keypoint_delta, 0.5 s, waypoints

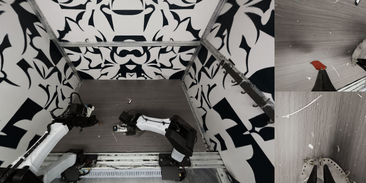R -63 763 240, -27 96 10, -13 -14 98, 13. L -286 698 277, 39 86 32, 91 -41 0, 2. Camera 802, 1 78 63, 100 -1 0

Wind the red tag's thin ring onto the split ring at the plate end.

R498510501500500495499499504 L501500500495502500503499500
